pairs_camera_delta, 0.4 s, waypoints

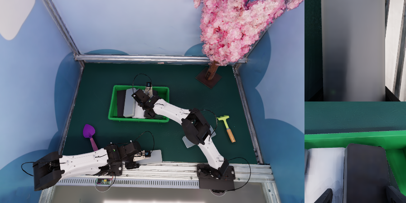R -21 -18 1046, 3 -24 97, 100 5 -2, 77. L -79 321 931, 41 38 83, 10 88 -46, 68. Camera 989, 0 -46 -89

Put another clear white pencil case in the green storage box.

R: position x=+5 y=-20 z=-54 rotation rx=-1.5 ry=+0.1 rz=-0.1 grip=-1 | L: position x=-4 y=-47 z=-58 rotation rx=+0.1 ry=+0.2 rz=-0.5 grip=-41
